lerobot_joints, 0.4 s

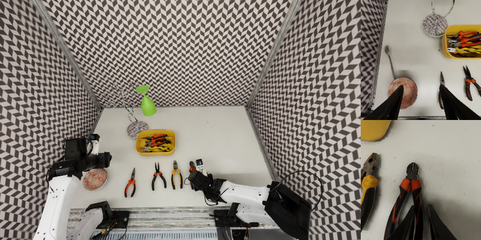R joints 56 68 19 -10 26 36, 194 -146 17, 61 13 -78, 22 -98 1, 27. L joints 11 51 51 -56 7 9, 232 329 183, 57 1 -82, 1 -100 0, 67. Camera -106 -51 869, 64 0 -77, -1 -100 -1
{"right_j1.pos": 56.3, "right_j2.pos": 67.8, "right_j3.pos": 18.6, "right_j4.pos": -10.3, "right_j5.pos": 26.1, "right_j6.pos": 35.9, "right_grip.pos": 28, "left_j1.pos": 10.9, "left_j2.pos": 50.6, "left_j3.pos": 51.2, "left_j4.pos": -56.2, "left_j5.pos": 6.6, "left_j6.pos": 8.7, "left_grip.pos": 70}

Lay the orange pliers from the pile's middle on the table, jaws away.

{"right_j1.pos": 55.8, "right_j2.pos": 65.2, "right_j3.pos": 31.6, "right_j4.pos": -28.0, "right_j5.pos": 26.0, "right_j6.pos": 30.1, "right_grip.pos": 30, "left_j1.pos": 10.9, "left_j2.pos": 50.6, "left_j3.pos": 51.2, "left_j4.pos": -56.2, "left_j5.pos": 6.6, "left_j6.pos": 8.7, "left_grip.pos": 70}
